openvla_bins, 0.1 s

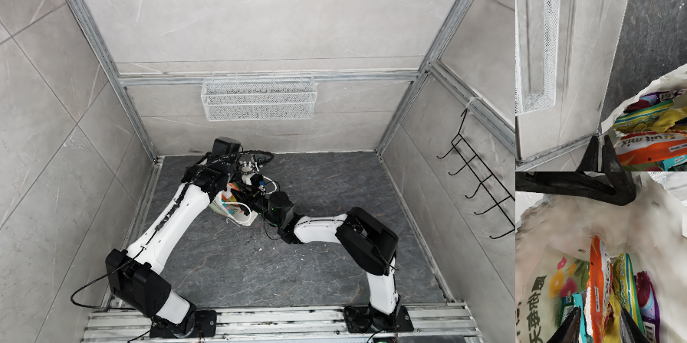R -71 61 834, -78 -49 38, 61 -51 61, 36. L -84 -37 786, 7 -25 96, 23 94 23, 3. Camera 903, -1 -64 -77

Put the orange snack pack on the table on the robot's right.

127 128 129 128 128 128 100 128 128 128 128 128 128 0
